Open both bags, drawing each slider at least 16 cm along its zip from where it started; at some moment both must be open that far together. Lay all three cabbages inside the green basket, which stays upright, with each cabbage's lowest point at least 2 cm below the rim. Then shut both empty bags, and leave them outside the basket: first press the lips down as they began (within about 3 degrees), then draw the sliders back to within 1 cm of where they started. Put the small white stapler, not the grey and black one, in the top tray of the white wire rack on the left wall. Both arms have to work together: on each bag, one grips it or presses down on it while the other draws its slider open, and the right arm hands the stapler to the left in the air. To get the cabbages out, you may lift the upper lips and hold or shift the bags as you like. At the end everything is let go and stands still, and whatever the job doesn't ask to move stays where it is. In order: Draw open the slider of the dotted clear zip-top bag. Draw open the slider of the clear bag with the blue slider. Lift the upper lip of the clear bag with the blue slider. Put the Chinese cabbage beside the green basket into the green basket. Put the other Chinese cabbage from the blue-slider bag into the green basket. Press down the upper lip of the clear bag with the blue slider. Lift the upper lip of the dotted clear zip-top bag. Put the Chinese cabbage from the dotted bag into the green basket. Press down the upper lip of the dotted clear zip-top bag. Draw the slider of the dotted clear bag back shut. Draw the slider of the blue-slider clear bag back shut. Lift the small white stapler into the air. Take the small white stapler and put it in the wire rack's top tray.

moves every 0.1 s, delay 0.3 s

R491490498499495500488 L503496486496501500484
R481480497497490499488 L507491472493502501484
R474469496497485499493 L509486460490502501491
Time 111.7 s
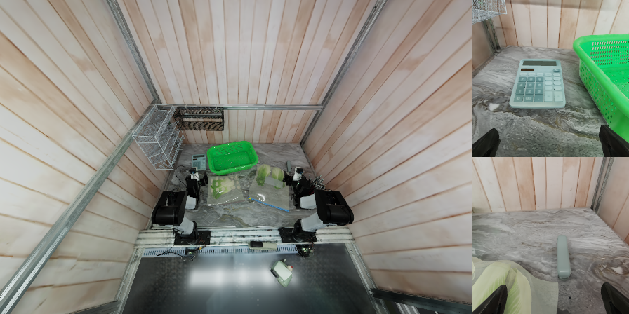C551 R598698378508522597600502492093 L434700378490525596599496511094

R478472499499488499500 L507493470491502502500
R474479499496486499487 L506509468485501502484
R469486496493484499487 L507522462479501503484
R465477495494482499492 L510518455478501503491
R460472495495483500489 L511510452481499503491
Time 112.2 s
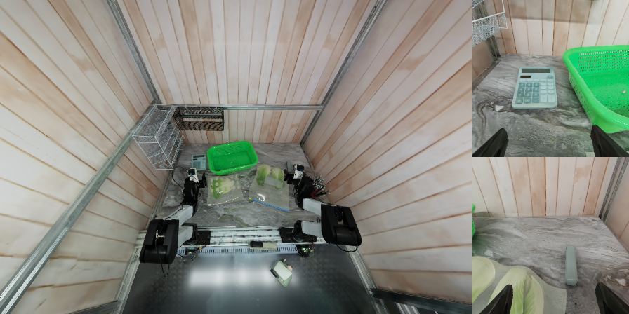C551 R594690377499523597600501501079 L437690369493524597600495508075

R456478495492485500489 L511517452478497504491
R455488493489487500494 L510520454477495504495
R456495493487490500491 L508520454478492504493
R458496493487494501491 L505519454479489504493
R459496493487496501495 L504516455481487504500
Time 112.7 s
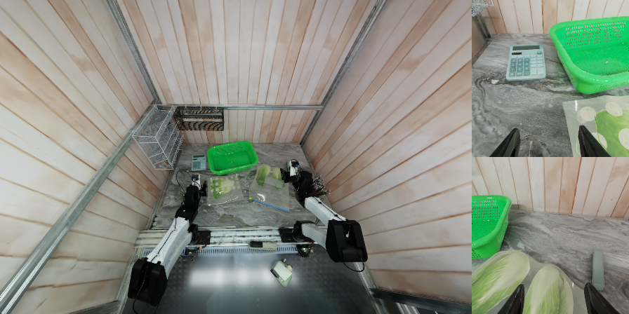C551 R577683376478533592597501523059 L446691352499543590600499501055

R474495497491500501500 L494509468488487504500
R475497498490501501490 L492507469489485504493
R472498498490501502490 L493507468489485504493
R461494498489499502494 L504505462488488504500
R471492499493500503500 L498502473493488503500
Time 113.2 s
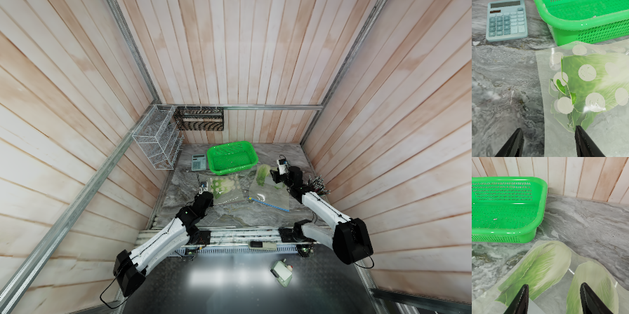C551 R562683373469548582594505533047 L453698337496562578600503503045

R473492499492500503491 L493503476494486503493
R470494498491500502491 L492503477494485503493
R460493498490498502495 L501503474492488503500
R469492499493499503500 L499501482494490502500
R471493499492500503490 L491505497497491501500
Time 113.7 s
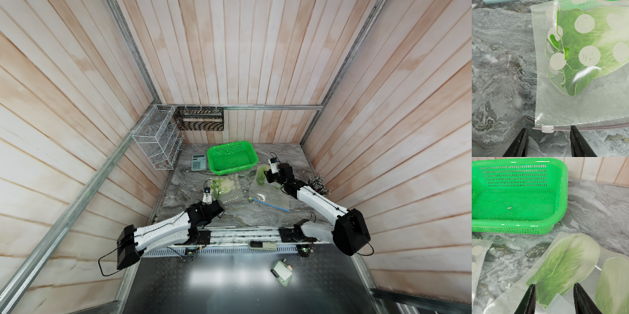C551 R549684371465558574593509536035 L459702326491573568600507506038

R469493498491500503490 L487510509499492500500
R458492498490498503495 L487516516500495500500
R468492498493499503500 L492515512
R469494497492499502491 L497507507
R466495496490499502491 L502500504501503501500
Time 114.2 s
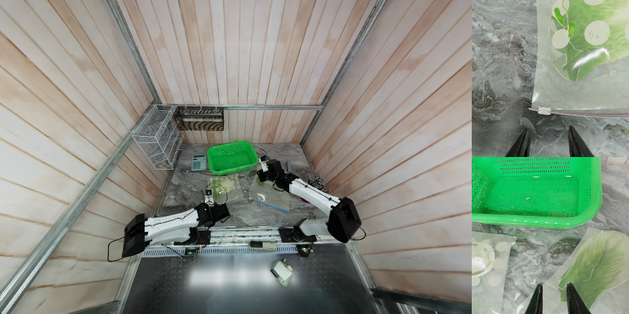C551 R533684369461568562590515541024 L459706323482577561598510517036

R456494496488497503494 L499499502
R467494497491498503500 L496499501
R468497495491499502494 L495500500
R465499493489500502494 L495500500
R454499493488499502500 L495500500
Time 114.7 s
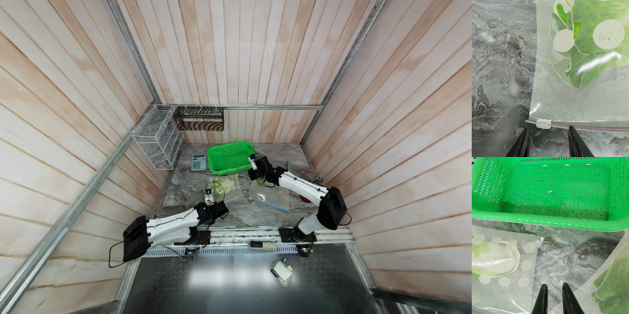C551 R519684369458575551588520542015 L459708325484577562599509515036

R465499494491499502500 L495500500
R468501493490501501500 L496500499
R467502493489502499500 L497499499
R456502494489503499500
R467503494491502499500
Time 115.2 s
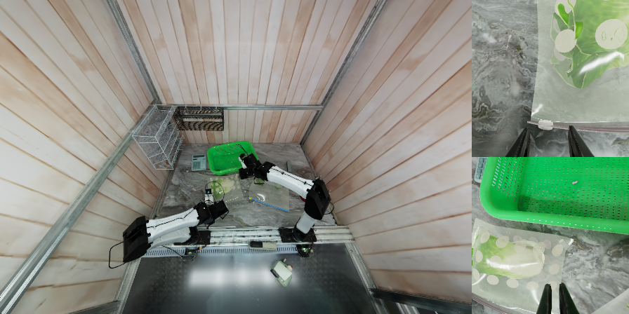C551 R506686366458581541588525541009 L458708325483577561598510515036

R471507491490503498500
R470506492489504497500
R460505494488504498500
R468506491490502498500
R473514488489502497491
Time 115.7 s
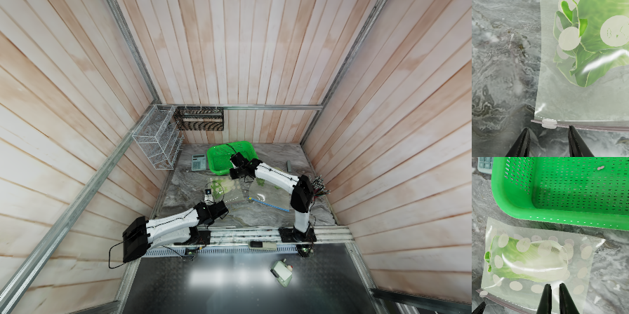C551 R492687366461586532589527537009 L458708325482577561598511514036

R477517489489503496491
R474515492490503497500
R483521491492502498500
R494523490494502498500
R500521493496502499500
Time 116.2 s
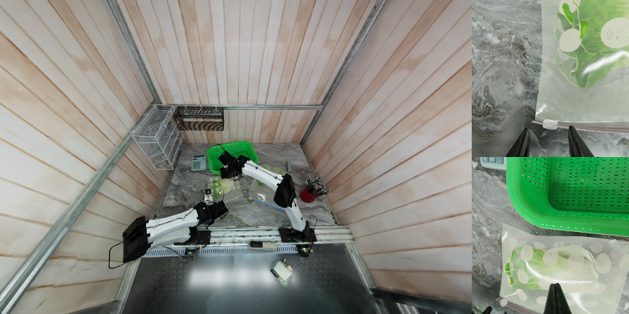C551 R477691365463590524590528533000 L458708325482577561598511515036

R499516497
R495509500500501503500
R493501501501501504500
R498503498
R501505496
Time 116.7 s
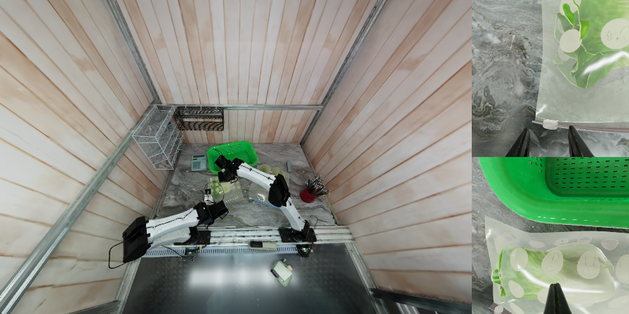C551 R477700363467593519592526530000 L458708325482577561598511515036

R502508495
R503510495
R503512495
R503512494
R503512494498500498500
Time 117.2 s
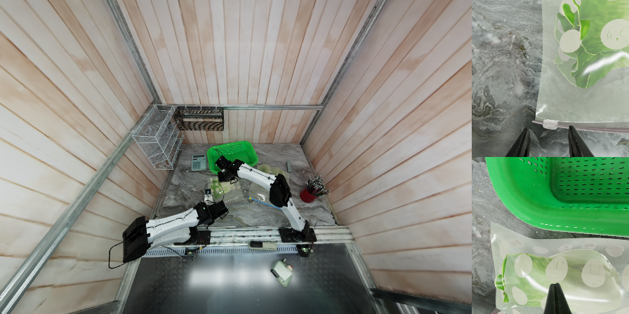C551 R476700363464591521591529531000 L458708325482577561598511515036

R504511495498500498500
R504512494497500497500
R504511494497500497500
R504511494497501497500
R504511494497501497500
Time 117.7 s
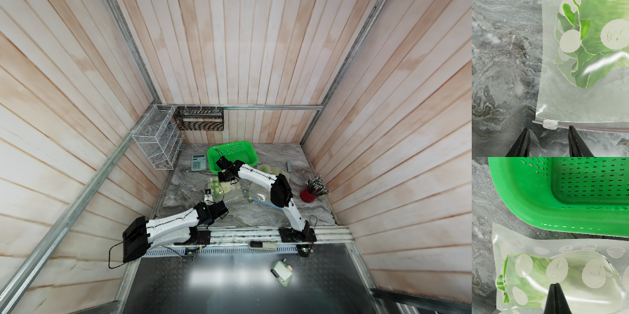C551 R476700363463590522590530531000 L458708325482577561598511515036

R504511495497500497500
R504510495497500497500
R504509495498500497500
R504509495498500497500
R504509495498500497500
R503508495498499497500
R503509495498499497500
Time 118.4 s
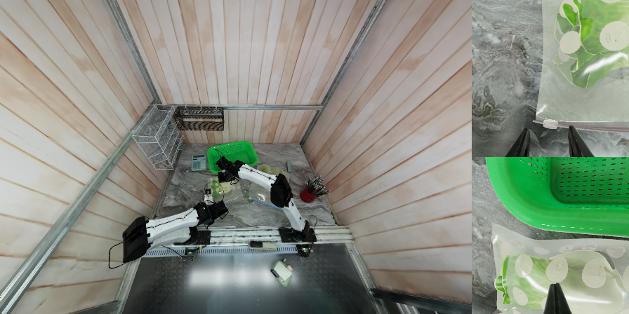C551 R476701363462590522590530530000 L458708325482577561598511515036

R504509495498499497500
R503509495498500497500
R504509495497500497500
R504508495497499497500
R503508495498499497500
R503508495498499497500
R503508496498499497500
R503508495498499497500
R503508496498500497500 L500506501
R503508496498500497500 L499510500
R503508496498499497500 L498514500
R503508496498499497500 L496516499
R503508496498499497500 L496516498
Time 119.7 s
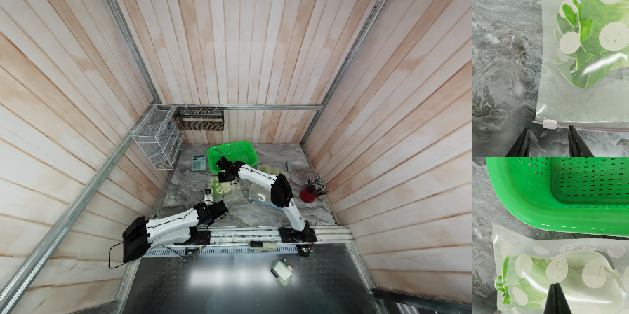C551 R476701363462590522590530530000 L458708325483577562598510515036

R503508496498500497500 L497515499
R503508496498500497500 L496516499
R503508496498499497500 L496517499
R503508496498499497500 L496514499
R502508495498499497500 L496511499499500502495
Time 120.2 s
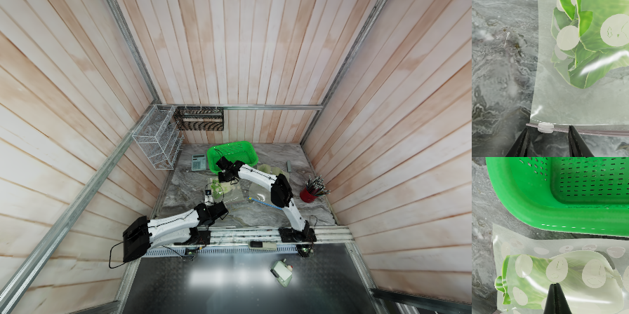C551 R476701363462590522590530530000 L458711325484576562598508515036

R503508496498500497500 L496508499499500502495
R503508496498500497500 L495508498498500503494
R502508496498499497500 L494508497498500503494
R503508496498499497500 L494508497498500503494
R502507496498499497500 L494506498499500502494
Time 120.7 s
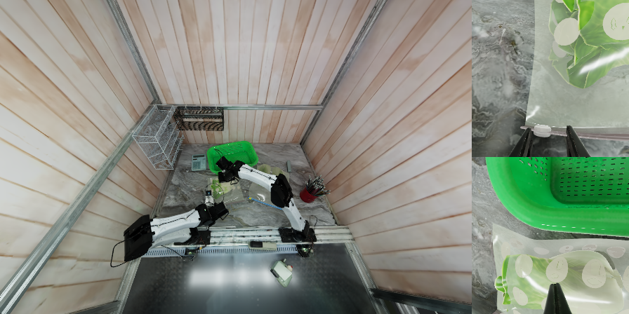C551 R476701363462590522590530530000 L459713326484576563599508515030

R502507496498500498500 L496504499499500502494
R502507496498500498500 L499502500499501501494
R502507496 L500500500500501500494
R502507496 L501500500500501500494
R502507496 L500500499500500500494
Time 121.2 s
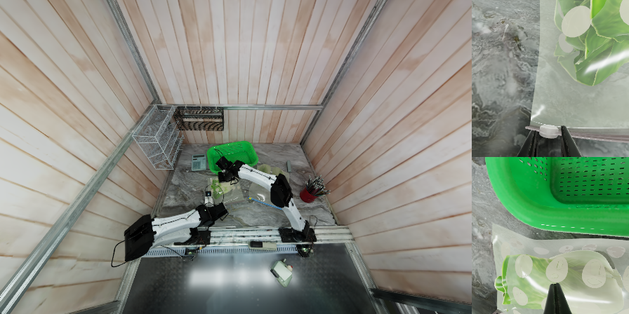C551 R476701363463590522590530530000 L457715325482577561598511515020

R503507496 L500500499500500500494
R502507496 L500500499500500500495
R502507496 L500500499500500500495
R502507496 L500500499500500500507
R502507496
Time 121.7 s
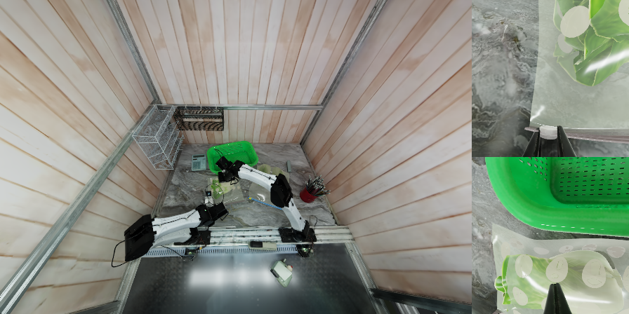C551 R476701363463590522590530530000 L457715325482577562598511515015

R503507496
R502507496
R502507496
R502507496
R502507496
R502507496
R502507496
R503507496
R502507496
R502507496
R502507496
R502507496
R502507496 L506500501
R503507496 L513501502
R502507496 L527502505
R503507497 L540502508
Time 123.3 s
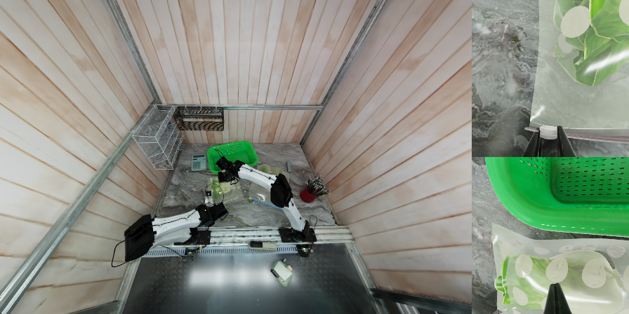C551 R476701363463590522590530530000 L457715325482577562598511515015

R503507497 L534501507
R503507497 L537502507500500497500
R503507497 L540503507500501497500
R503507497 L536503507500500497500
R503507497 L540503508500500496500
